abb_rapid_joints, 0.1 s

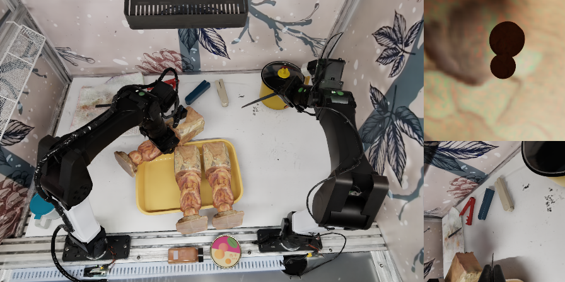R joints -10 84 76 -37 -33 34, 407 -282 259, 68 44 -58, -19 -67 -72, 1. L joints -33 106 92 -70 2 13, 305 95 133, 6 -7 -100, -73 -68 0, 76. Camera -129 -45 883, 50 -3 -86, -4 -100 1
T_ROB_R: MoveAbsJ [-10.0,83.8,76.2,-37.2,-32.6,34.0], vmax, fine, tool0;
T_ROB_R: g_MoveTo 1.1;
T_ROB_L: MoveAbsJ [-33.5,106.1,92.1,-70.4,2.0,13.4], vmax, fine, tool0;
T_ROB_L: g_MoveTo 76.1;

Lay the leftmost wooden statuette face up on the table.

T_ROB_R: g_MoveTo 0.0;
T_ROB_L: MoveAbsJ [-30.5,112.6,99.3,-66.4,8.9,31.2], vmax, fine, tool0;
T_ROB_L: g_MoveTo 35.0;
